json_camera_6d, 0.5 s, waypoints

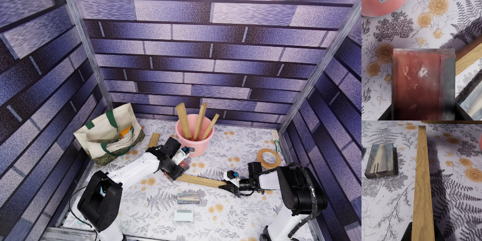R 207 330 882, -89 17 42, 20 -70 69, 18. L -24 248 861, 29 46 84, 67 53 -52, 62. Camera 885, 1 -70 -71
{"right": {"position": [0.207, 0.330, 0.882], "rotation": [-0.412, -0.697, -0.587, 0.195, -0.697, 0.690], "gripper": 0.018}, "left": {"position": [-0.024, 0.248, 0.861], "rotation": [0.688, -0.709, 0.154, 0.666, 0.533, -0.521], "gripper": 0.062}}

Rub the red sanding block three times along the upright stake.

{"right": {"position": [0.208, 0.332, 0.883], "rotation": [-0.427, -0.701, -0.571, 0.196, -0.689, 0.698], "gripper": 0.000}, "left": {"position": [-0.027, 0.246, 0.848], "rotation": [0.700, -0.698, 0.151, 0.653, 0.540, -0.531], "gripper": 0.043}}
